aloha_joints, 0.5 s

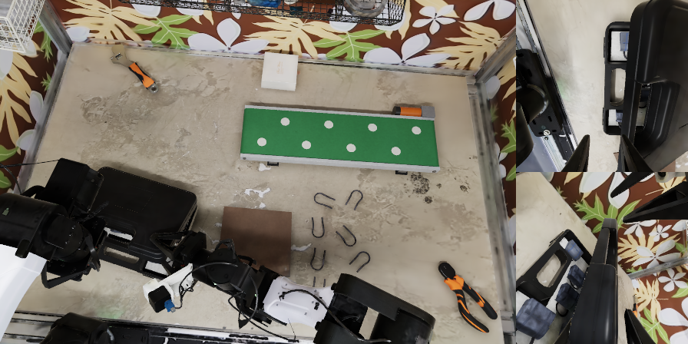R joints 67 116 51 53 -3 -61, 189 190 123, 31 93 -20, 54 0 84, 40. L joints -10 65 62 -87 -6 -88, 158 299 177, 0 12 -99, 98 -20 -2, 30. Camera 62 -3 875, 37 2 -93, 8 -100 1
[-0.174, 1.130, 1.087, -1.519, -0.104, -1.544, 0.31, 1.174, 2.016, 0.886, 0.926, -0.056, -1.069, 0.42]

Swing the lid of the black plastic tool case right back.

[-0.151, 1.070, 1.059, -1.503, -0.087, -1.505, 0.32, 1.072, 1.896, 0.999, 0.602, -0.191, -0.716, 0.42]
